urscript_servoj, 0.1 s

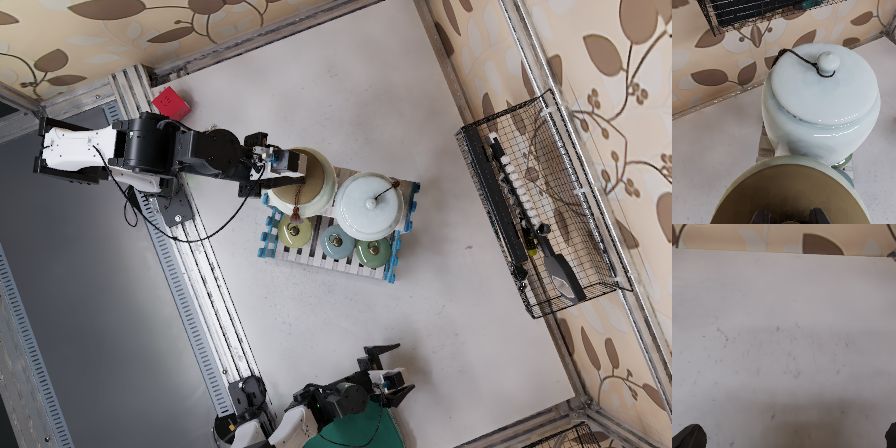R joints 4 88 18 47 8 -1, 371 -302 85, 92 -7 -39, -5 -100 6, 90. L joints -27 79 110 -65 0 0, 313 146 431, 74 -38 -55, -46 -89 0, 18. Camera 326 3 1296, 2 5 -100, 93 -36 0
servoj([0.0773, 1.5353, 0.3093, 0.8218, 0.1419, -0.0234]) # right
rq_move(0) # right
servoj([-0.4694, 1.3766, 1.9169, -1.1282, 0.0012, -0.0028]) # left
rq_move(204) # left

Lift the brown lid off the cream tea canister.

servoj([-0.4689, 1.3520, 1.9579, -1.1248, 0.0018, -0.0029]) # left
rq_move(255) # left
